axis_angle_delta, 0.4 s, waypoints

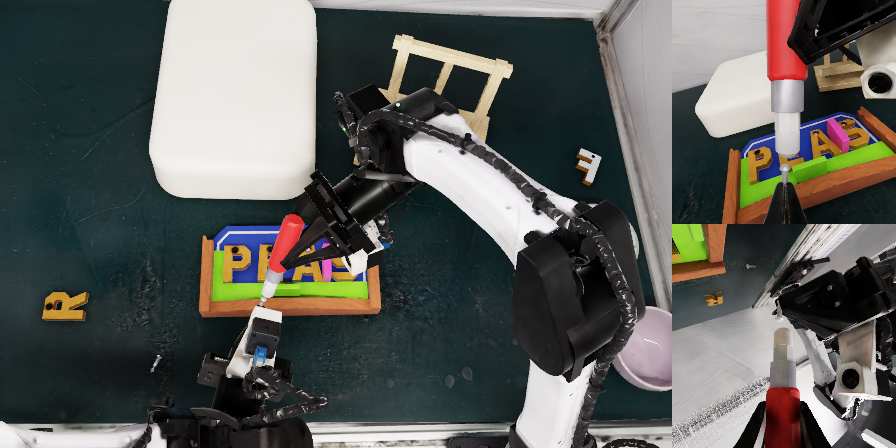R 235 10 195, -51 79 -33, -84 -39 37, 23. L 176 46 121, 96 -16 -25, -22 -95 -21, 3. Camera -5 5 860, 38 -7 -92, -3 -100 7

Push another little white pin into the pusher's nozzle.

right position: 0.0 0.0 0.0; rotation: 0.95 -0.21 0.25 0.1; gripper: 0.0
left position: 0.3 -0.5 1.1; rotation: -0.89 0.34 -0.30 0.5; gripper: 0.0
